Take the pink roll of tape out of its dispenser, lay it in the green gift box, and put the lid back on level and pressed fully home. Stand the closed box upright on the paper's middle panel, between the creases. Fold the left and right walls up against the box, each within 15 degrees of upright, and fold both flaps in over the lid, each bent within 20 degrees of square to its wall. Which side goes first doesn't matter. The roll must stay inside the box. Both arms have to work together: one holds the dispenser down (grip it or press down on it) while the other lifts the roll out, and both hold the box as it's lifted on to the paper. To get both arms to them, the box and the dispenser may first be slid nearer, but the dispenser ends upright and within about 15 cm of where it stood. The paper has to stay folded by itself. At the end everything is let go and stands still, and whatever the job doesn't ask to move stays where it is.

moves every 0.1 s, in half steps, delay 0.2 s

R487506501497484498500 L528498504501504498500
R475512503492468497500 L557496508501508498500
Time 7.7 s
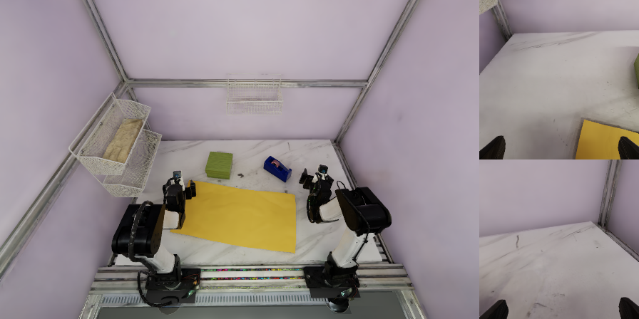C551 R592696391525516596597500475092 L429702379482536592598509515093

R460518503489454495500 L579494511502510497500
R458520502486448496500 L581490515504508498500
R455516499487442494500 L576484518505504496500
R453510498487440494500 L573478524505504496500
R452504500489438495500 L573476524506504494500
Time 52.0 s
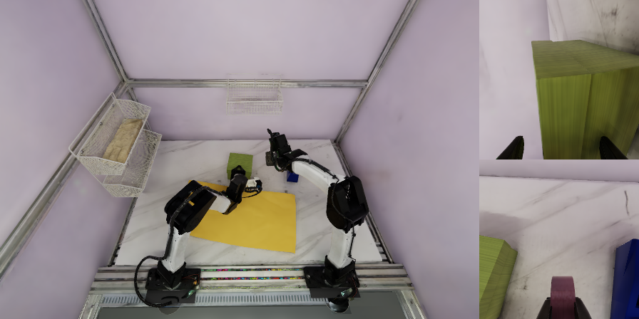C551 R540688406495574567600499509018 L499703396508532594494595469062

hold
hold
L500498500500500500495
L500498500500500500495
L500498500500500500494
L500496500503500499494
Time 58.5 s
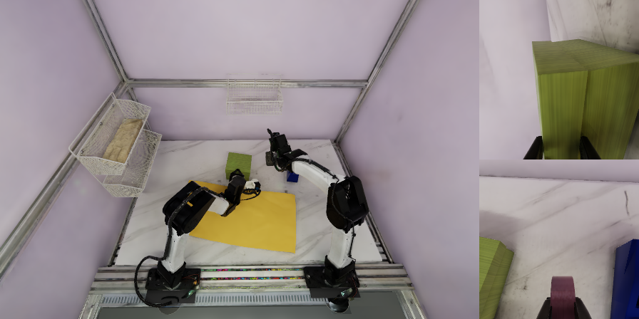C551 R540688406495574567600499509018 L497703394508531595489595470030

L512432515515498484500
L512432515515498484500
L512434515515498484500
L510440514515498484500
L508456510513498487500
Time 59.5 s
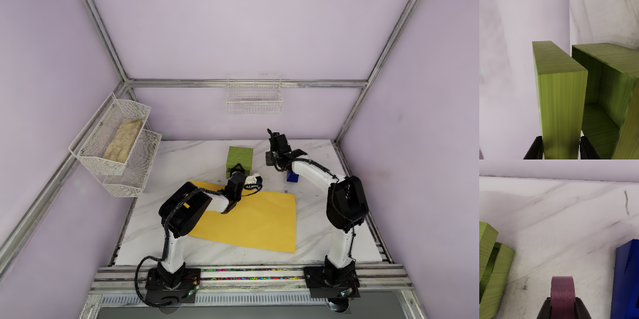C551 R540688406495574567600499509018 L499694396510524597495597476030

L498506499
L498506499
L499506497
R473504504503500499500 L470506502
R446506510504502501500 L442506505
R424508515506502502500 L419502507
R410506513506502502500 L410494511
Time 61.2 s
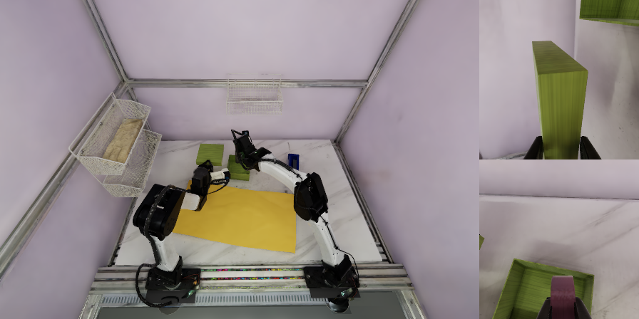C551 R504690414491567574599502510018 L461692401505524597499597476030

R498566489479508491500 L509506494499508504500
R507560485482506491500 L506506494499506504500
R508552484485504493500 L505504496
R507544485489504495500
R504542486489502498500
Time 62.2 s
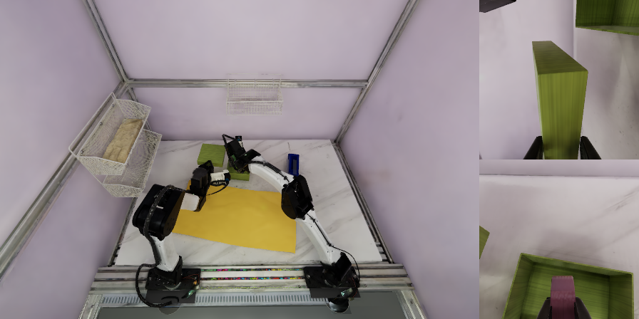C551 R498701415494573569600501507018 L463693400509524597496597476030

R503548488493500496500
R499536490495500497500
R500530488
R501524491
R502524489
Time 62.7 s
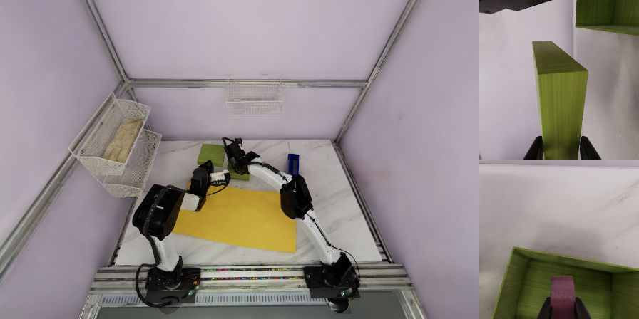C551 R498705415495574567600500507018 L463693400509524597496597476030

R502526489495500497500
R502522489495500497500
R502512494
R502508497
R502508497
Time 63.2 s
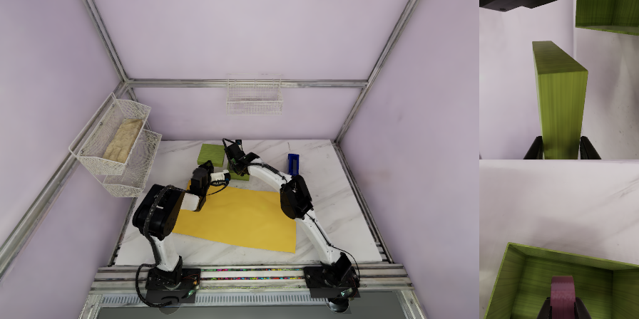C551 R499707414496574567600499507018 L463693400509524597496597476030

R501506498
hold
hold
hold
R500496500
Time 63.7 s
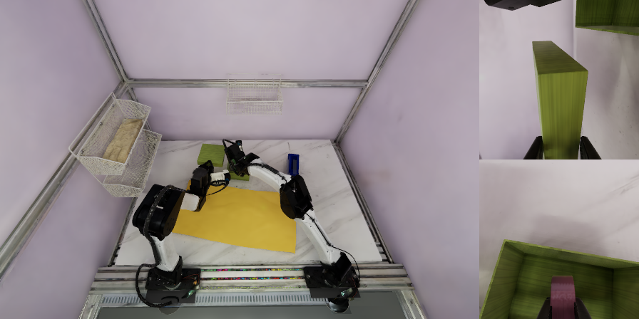C551 R499709414496575566600499507018 L463693400509524597496597476030

R500496500
R500496500
R500496500
R500496500
R500496500
R500496500500500500515
R500496500500500500515
R499494502500500500509
R499494502
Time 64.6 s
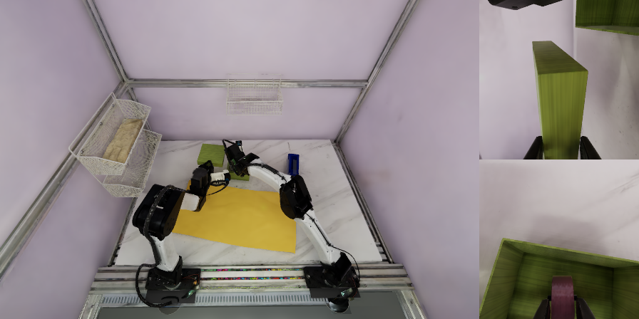C551 R499709414497575566600498507027 L463693400509524597496597476030

R499494502
hold
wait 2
R498478499
R499454497502500501500
R500430493511502502500
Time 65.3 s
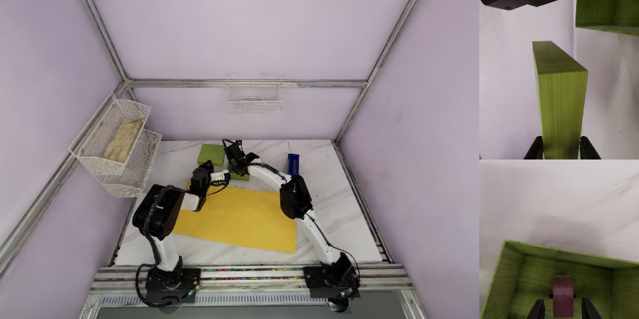C551 R499708414497575566600498507031 L463693400509524597496597476030

R504418486516502501500
R523410484522492500500
R533390490529484502500
R552388505534472503500 L513500499497500498500
R557396518536460504500 L524498499
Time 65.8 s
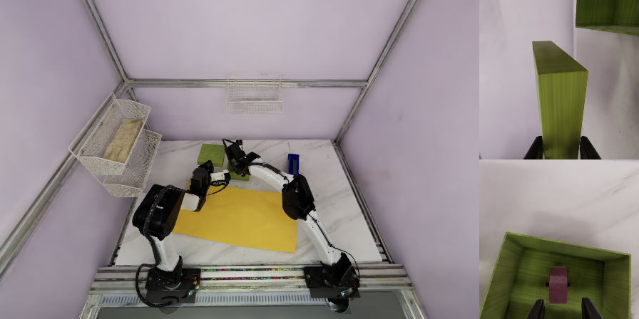C551 R501705410497575566600496509031 L463693400509524597496597476030

R571418527532454502500 L553496499490500493500
R571432527531450501500 L575494499487500491500
R562436521529446500500 L587490502485500490500
R553434513531442501500 L584492502483498489500
R550430511531440501500 L578500501480496490500
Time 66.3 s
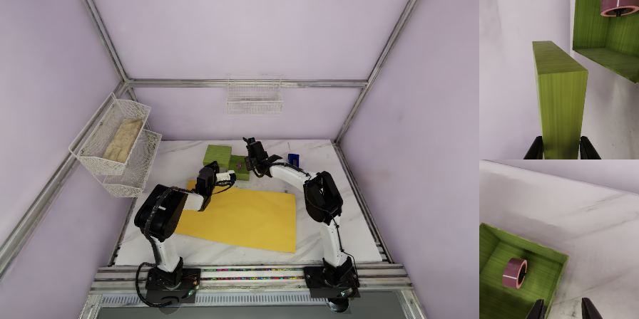C551 R517698411485569570596493528031 L472692399513527595499596473030

R548430507531442501500 L569506500479494491500
R527434506528452501500 L548514500482494495500
R518440498526456500500 L532528499484492499500
R515446495524460499500 L519540500486492503500
R517450492522462500500 L518542502490494505500
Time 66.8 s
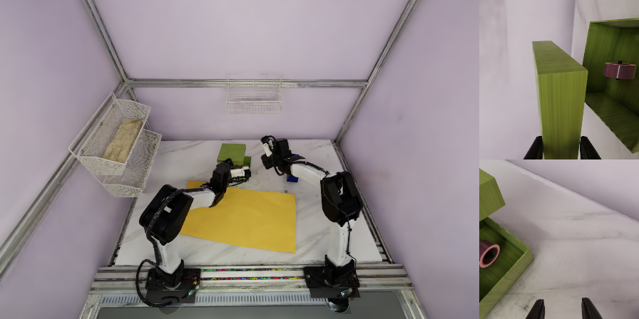C551 R532695414467564569585489551031 L488688399517532593506594467030

R519450493520468499500 L519538503491496506500
R516452494519474500500 L516530505492496505500
R504454491516480501500 L516526505495498504500
R493458488515486503500 L517526506495498504500
R492458490512490503500 L518530505495498504500
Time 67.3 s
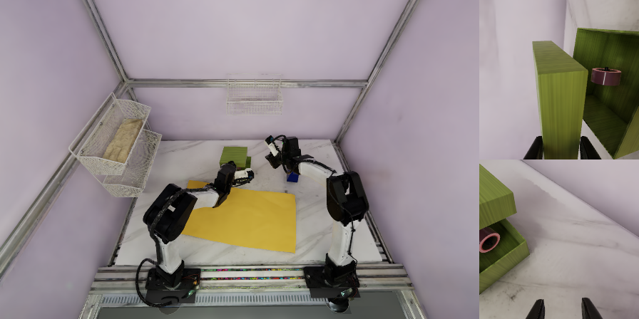C551 R536693414457562566576485563031 L491691398515535593507593464030

R495460492512492503500 L522530507495498504500
R495458492512492503500 L522528507
R497458493512494503500 L517522506
R498462496512496503500 L512518508
R498476499508498503500 L509514508
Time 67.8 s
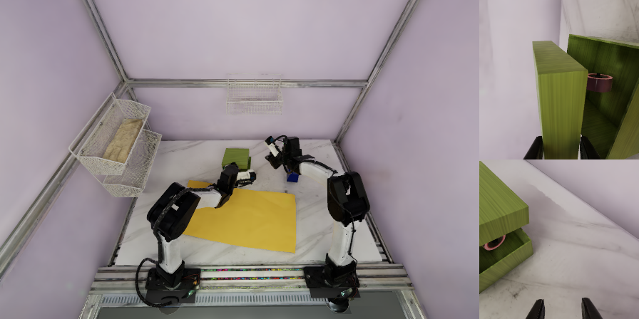C551 R536692413454561565573484566031 L493694397515536592506593463030

R500494500 L506514509
R502506501 L506514509
R503510499 L507514507
R502508501 L506514506
R502508501 L503508502
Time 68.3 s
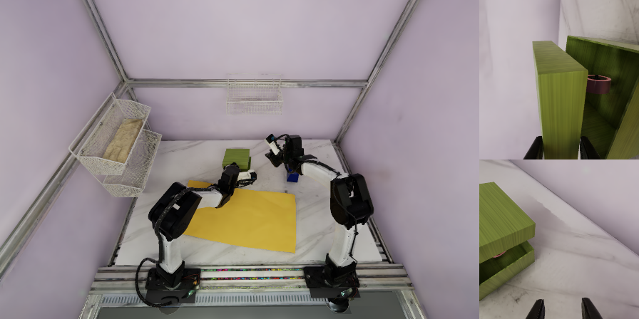C551 R535687413452557567573482566031 L494695398514536592506592462030

R502508501 L502504501
R502508501
R500508500
R500508500
R500508500 L500504500
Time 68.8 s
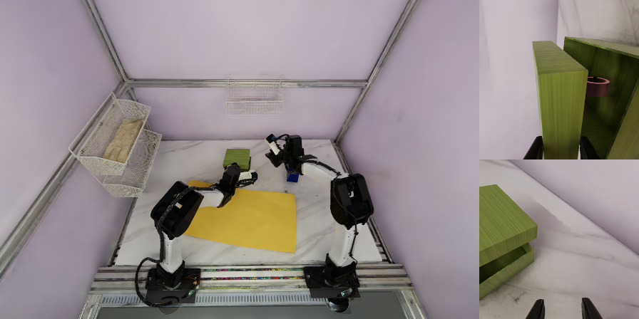C551 R535687413452557567573482566031 L495695398514537592506592462030

R500506500
R500506500
R500506500
R500506500
R500506500
R500506500
R500506500 L504500493
R500506500 L511500486501500498500
R500506500 L515498481
R500504500 L515498477
L511498476504498498500
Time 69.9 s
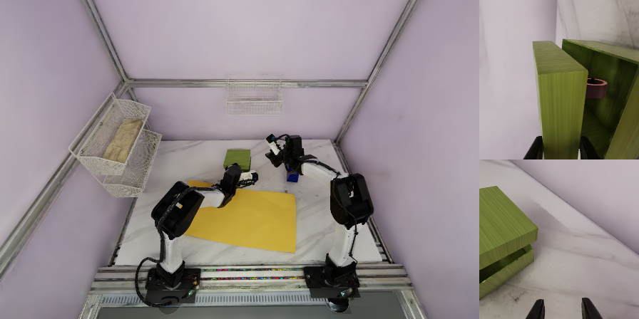C551 R535687413452557567573482566031 L496696398514537592505592462030

L509498475
L506504476507498500500
L505508477511500502500
L503512481514500504500
L501518484515500510500
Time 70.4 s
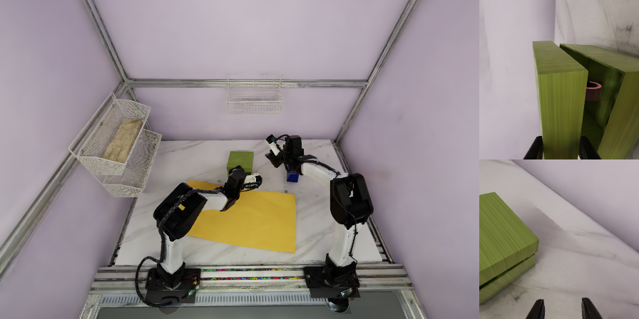C551 R535688413453557567573483566031 L500696394514536592505593463030

L503520485516500513500
L503518485517500514500
L501518484518500512500
L501518484517500511500
L499520487513500509500
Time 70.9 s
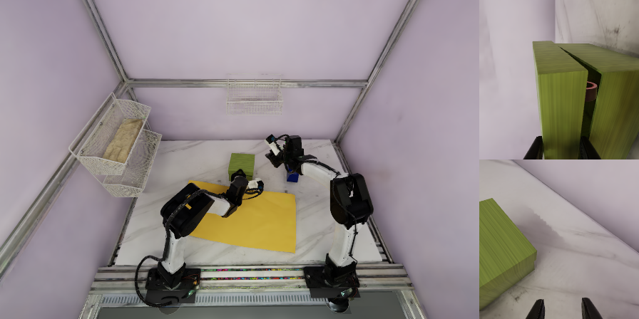C551 R535688413453557567573483567031 L501700392512530595500595470030

L497518491510500507500
L495516492507500504500
L495514492505500503500
L494516491
L494518491
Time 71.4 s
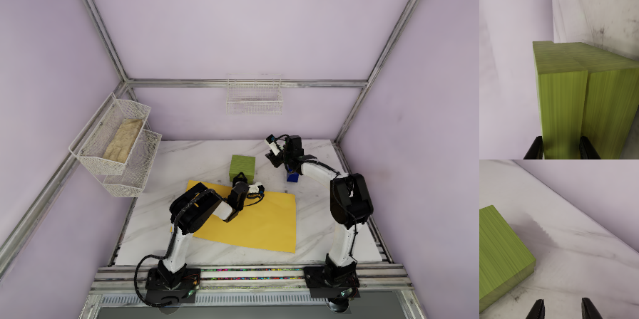C551 R535688413453557567573483566031 L502705391511525596497597475030

L494518491501502506500
L494512491501502506500
L492506490500502507500
L492506490498502506500
L492506490
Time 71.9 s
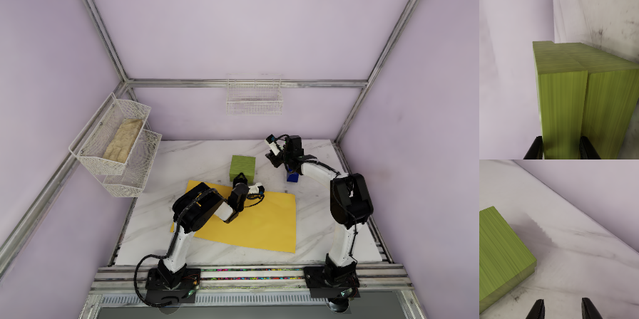C551 R536688413453557567573483566031 L502706391511524597497597477030

L492506490
L492506490
L493506488
L492506490
L494506491
L495506492
L497504493
L498504496
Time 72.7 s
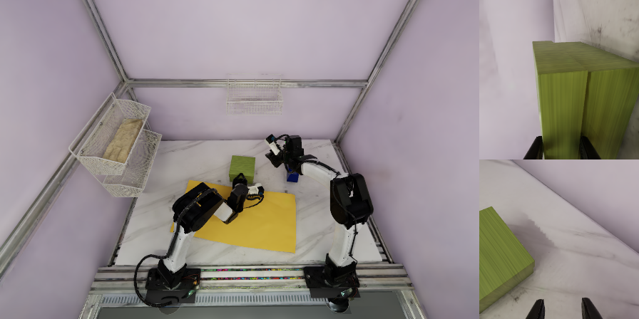C551 R535688413453557567573483566031 L502706390511523597497597477030

L499506497
L501506498
L501506498
L501506498
L501506498
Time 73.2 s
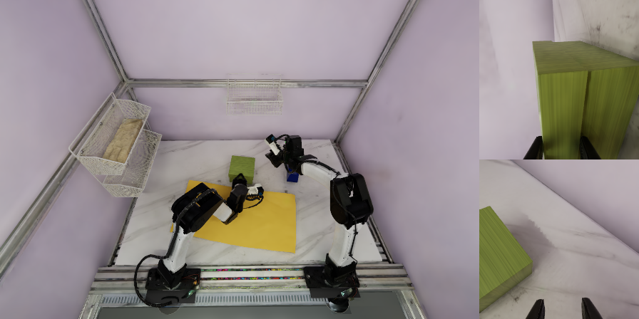C551 R535688413453557567573483566031 L501705390511523597496597477030

L500506500
L498506499
L500506500
L498506499
R500500500500500500469 L498500499499498502535
R500500500500500500469 L498494499499498502535
R500500500500500500488 L502478501504500498520
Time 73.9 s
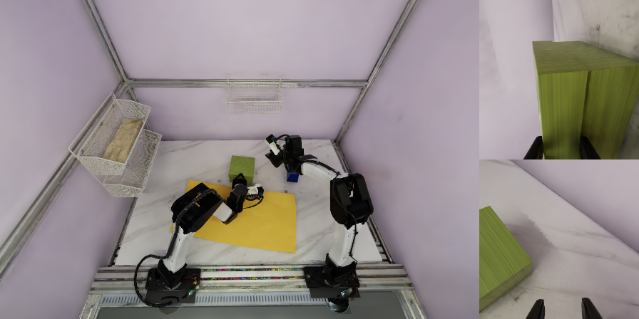C551 R535688413453557567573483566022 L501706389510525596494597476037

L506458506508500491500
L502434487512498489500
L498416466514498485500
L486418467505504477500
L473426483496510466500
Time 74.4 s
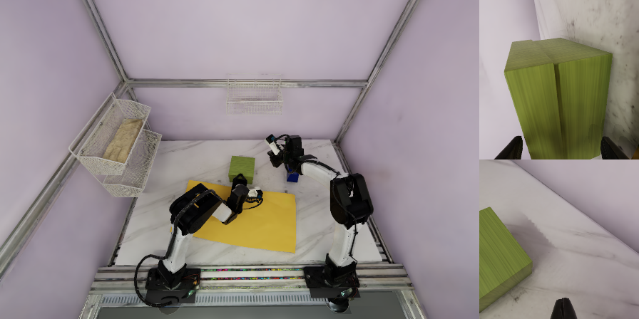C551 R535688413453557567573483566000 L500708386510531595488595470064

L461444505487514458500
L456460517478518453500
L460472517474524452500
L471476512472530451500
L480476513471534450500
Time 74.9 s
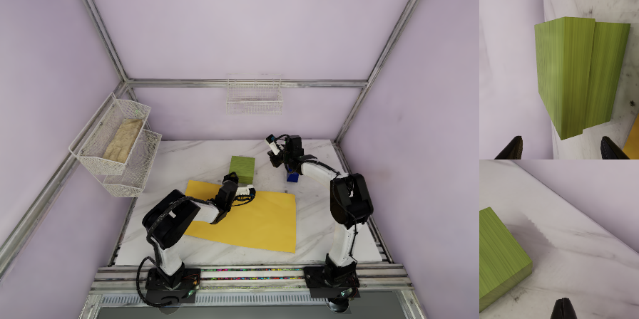C551 R535688413453557567573483566000 L491700383519537591498593462064

L486478515471534450500
L496478517468534453500
L507468522468532458500
L515460529467532462500
L512470529464530464500
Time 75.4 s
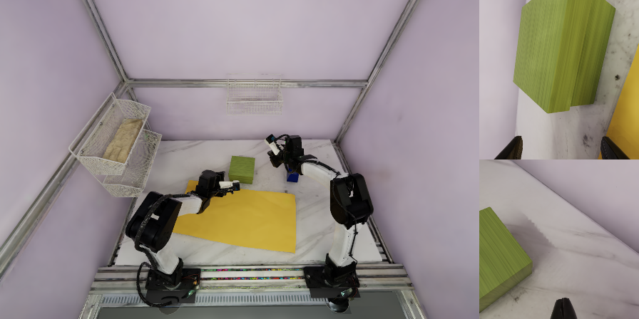C551 R535688413453557567573483566000 L481702385540552575511579439064

L507490526459530468500
L502510523452528471500
R496512495503496499500 L503514521451530473500
R491522492503494499500 L503510521453530474500
R481546485507486497500 L504508519455530473500
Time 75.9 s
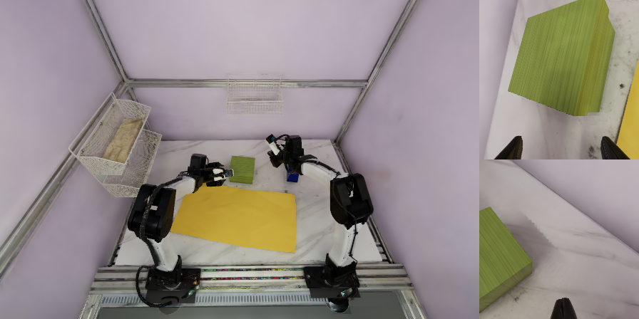C551 R535688413453557567573483566000 L480700392559561553513558420064

R473574475507480497500 L502510516454530475500
R467592469509474497500 L504516517456530476500
R460590467511470498500 L504520517458528477500
R456572469516468498500 L509532520467526481500
R459550476519468500500 L511538519478522483500
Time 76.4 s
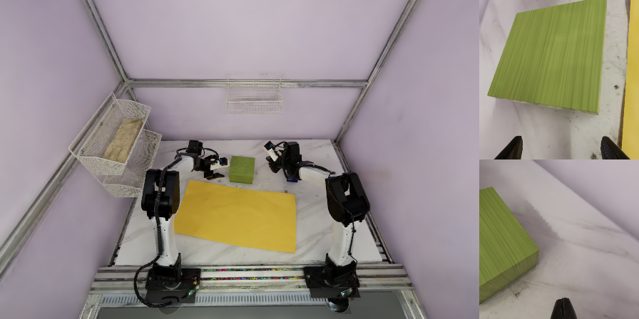C551 R534699410450557565568480570000 L480703398572565525505531405064

R464538479519470500500 L511538519487520487500
R473522483516478501500 L508522513493514488500
R475520479512482500500 L508514517499510490500
R478522479509484501500 L509510520499508490500
R479526477506486502500 L509512527502508489500
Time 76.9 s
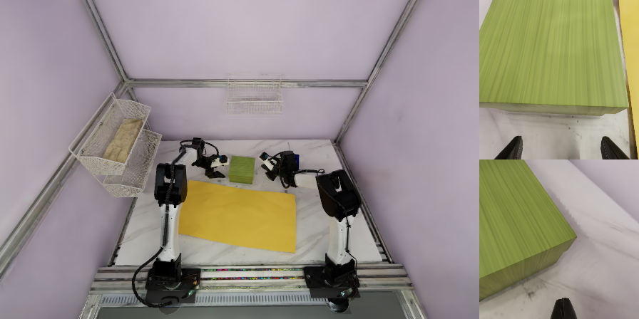C551 R529709408443554561558474577000 L481711402576565506494517402064

R482532476503486502500 L507516526502506489500
R485530476502488501500 L507516519501506491500
R484526477502488501500 L507514519501506491500
R484526477503488499500 L508512524502504489500
R483526475502488501500 L509514523502504489500
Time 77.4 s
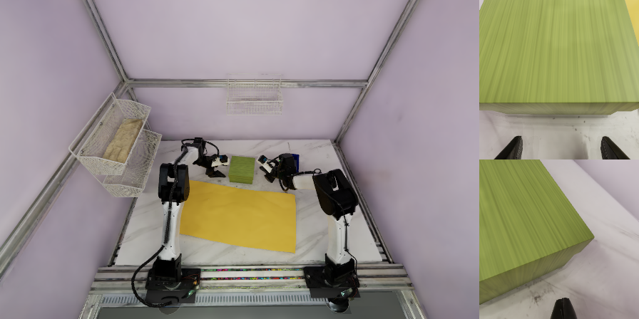C551 R527712407440552561555472579000 L482714404576564503490516402064

R487524475500490500500 L508510517501504491500
R489520476500492500500 L507506514501502491500
R491514480500492500500 L507502512504502491500
R491514480500494500500 L507500512504500491500
R494516480499494502500 L506500513504500491500
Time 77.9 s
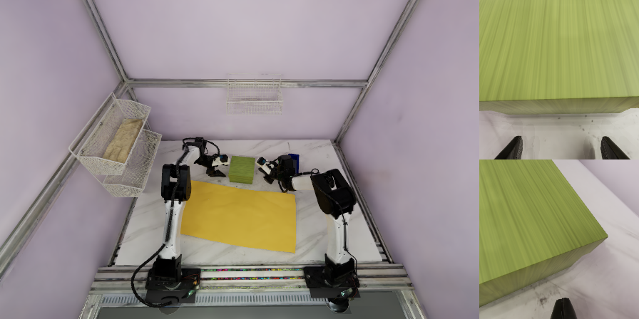C551 R526714406438551560553471579000 L482716406577564501488515402064

R494516480497494501500 L507500512504500491500
R494512484497494501500 L505502510503500492500
R494506491 L502502511503500495500
R496502495 L501500510
R499504497 L499496509
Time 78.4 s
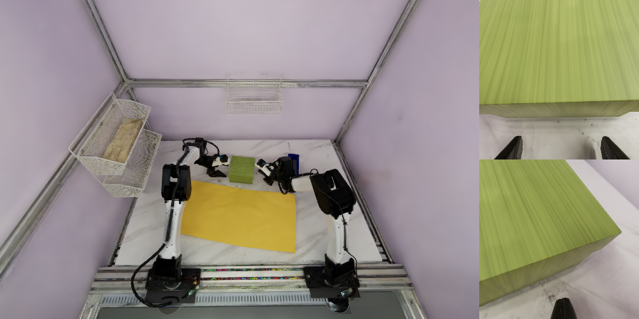C551 R525715405437551558552471581000 L483716406578562500488515402064

L499496504
L498496503
hold
hold
hold
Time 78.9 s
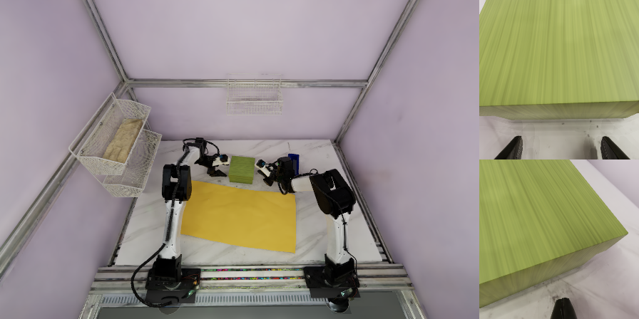C551 R525715404436551558551472581000 L483716407579561501488517402064

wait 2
R491500496 L506502499
R481502492499498497500 L513504499500502500500
R473502494 L518504498
R469502499 L525504497
R474500507 L534506496
R474496514 L538506493
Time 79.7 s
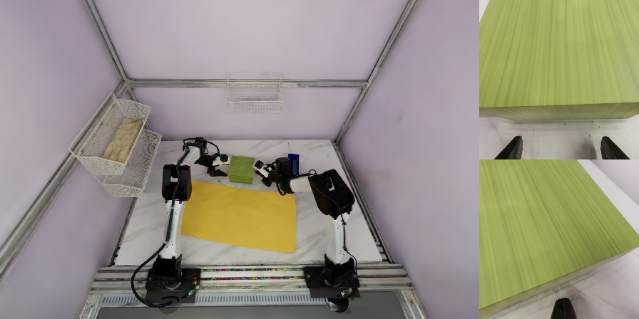C551 R521716402435552556548472583000 L484715407579561501488518402064

R478488519503506499500 L533506490
R481486519502506501500 L525506490
R480484516 L524502489
R480482513 L524496489
R479478510 L524490489
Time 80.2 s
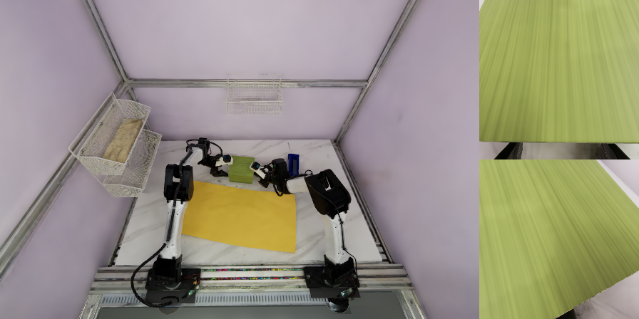C551 R519718402437553556549471582000 L487717407579561502489518402064

R478474507 L524488489
R478464507 L524476489
R478452507 L525466487
R480432506 L522446488
R480412506 L524426489
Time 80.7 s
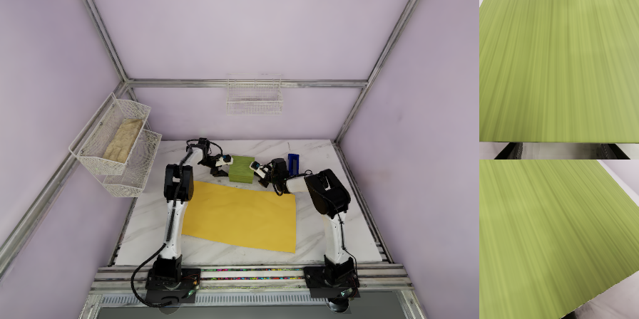C551 R519718403437554556549471582000 L487717408579561502489518402064

R478392505504500505500 L523408491
R477374509507500507500 L521400490
R476386511509498508500 L521416490
R475404510511498509500 L520436487
R474424507511498509500 L520454484
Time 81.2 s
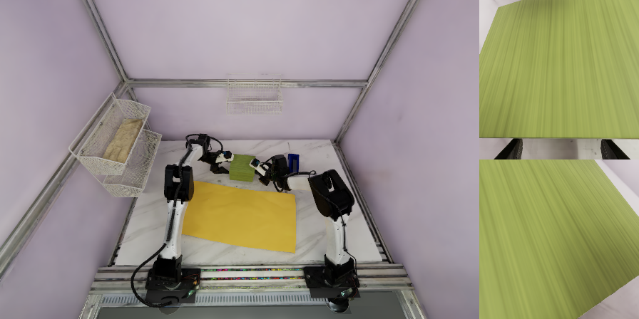C551 R520713403439557555549473583000 L487710408579562501489517402064

R474428507511498509500 L520458487
R475426510512498510500 L519458489
R475426510512498510500 L521458490
R476428511515498510500 L520460491
R476438511513496509500 L520470491
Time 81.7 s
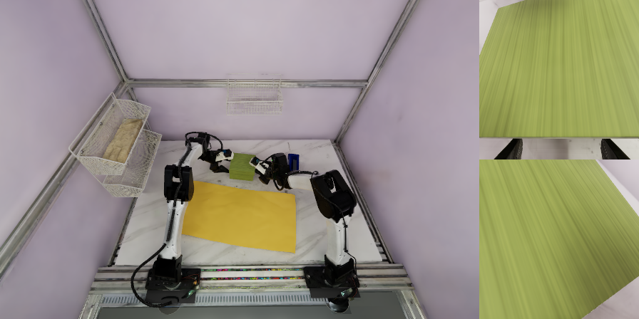C551 R519711402440558554550474583000 L487707408579562501489515402064

R477456506512496508500 L518488490
R479472503508494505500 L519506489497506498500
R480480501506494506500 L519512489495506497500
R480480501506494506500 L519512489495506497500
R481482500506494506500 L519514489495506497500
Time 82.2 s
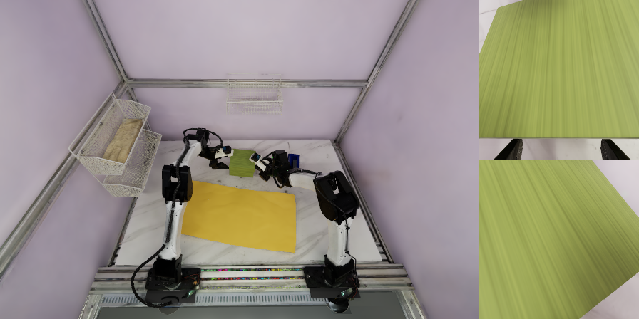C551 R519705404440556557552472581000 L487701408578562505490520402064

R481484500506494506500 L520516487495506497500
R482484498507494504500 L520516487493506496500
R481484497507494504500 L520516487493506496500
R481484497507494504500 L520516487495506497500
R482484498507492504500 L520516487495506497500
R482484498507492504500 L520516487495506497500
R482484498506492506500 L520516487495506497500
R482484498506492506500 L520516487495506497500
R481484497506492506500 L520516487495506497500
R480484473507492504500 L518518462495506497500
R477486447507492504500 L515518436495506497500
R476488423506492506500 L513514413493506496500
R478490417507494507500 L514498416502506494500
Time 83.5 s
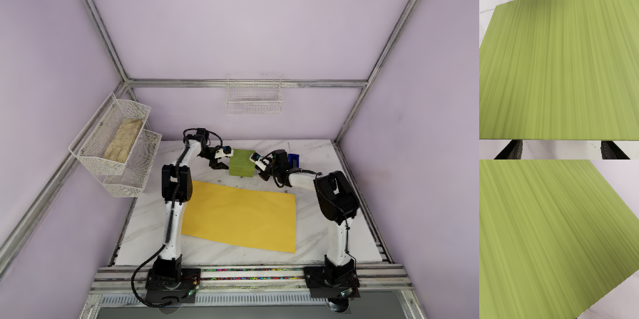C551 R519704403440556557552472581000 L487702406577563504491518402064

R479492422507496507500 L517490423507506493500
R482498424508496505500 L517492425508506491500
R484500425507496504500 L519494427508508491500
R485502424507496504500 L520496425507508490500
R485502424506498506500 L518496424507508490500
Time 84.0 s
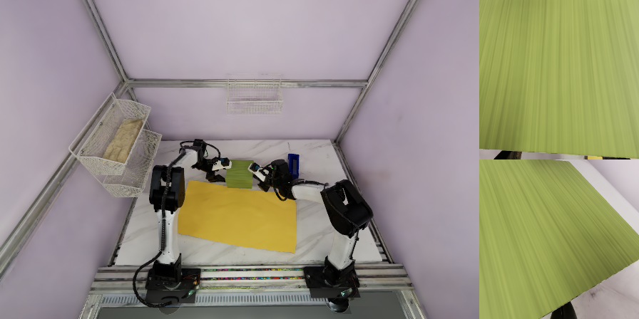C551 R517703386439556556550472582000 L484704389576565502491514401064

R485502424506498506500 L518496421507508490500
R485502424507496507500 L515494422507506490500
R484502425507496507500 L515494422507506490500
R486500426507498507500 L515492422505506489500
R486500426506498506500 L516492424505508489500
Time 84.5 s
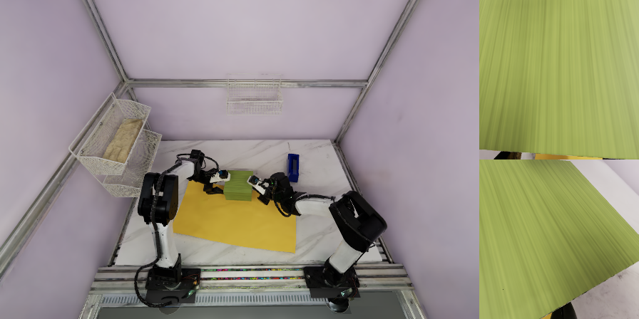C551 R515703370439556556549471582000 L483705373576565502491514401064

R487502427505498508500 L516496424503508488500
R487506427505498508500 L516500424503506488500
R487516439505498508500 L515510433504506486500
R488522452506498509500 L516516446504506486500
R488528466508500510500 L518522462504506486500
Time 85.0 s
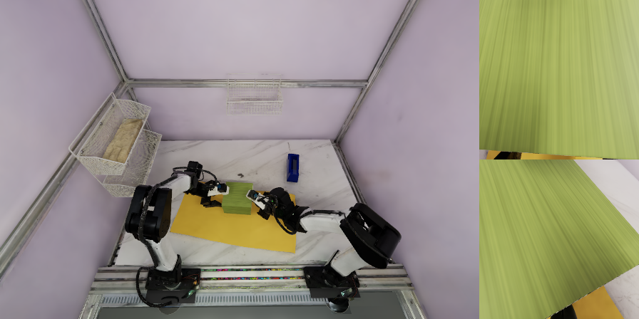C551 R514705354439557556548471583000 L482706357575566502490515402064

R489530474507500512500 L518528469505506484500
R487530487507500512500 L516528479505504484500
R486528496507498512500 L516524486505504484500
R488522504508500513500 L518520498505504484500
R487520506508498513500 L517522499503504485500
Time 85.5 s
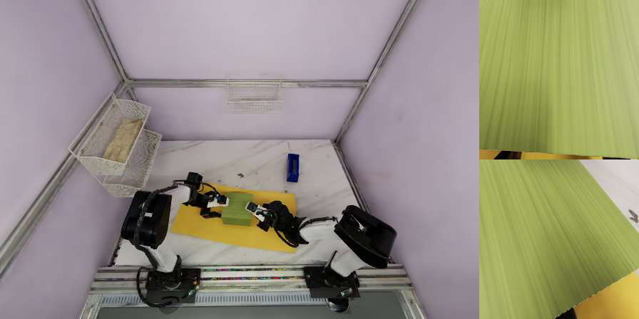C551 R514713345440558555548471583000 L482713348575567502490515402064

R491514503508496513500 L511524498500504486500
R494514498505494510500 L506526494497504486500
R504512493503492509500 L497524493497504486500
R514510493500492507500 L487520494494504487500
R514510493501492506500 L487516491494504487500
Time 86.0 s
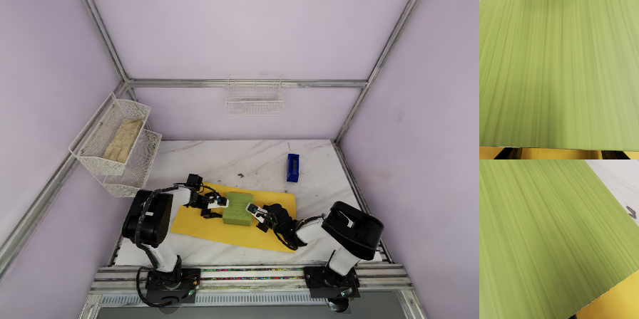C551 R514716347440554559551469580000 L482715349575566504490518402064

R522510493499494504500 L480514494495502490500
R529512495 L476512496495500492500
R537514498 L472510499494500494500
R545516501499502494500 L468508501494498494500
R552524500499504490500 L468508505496498495500
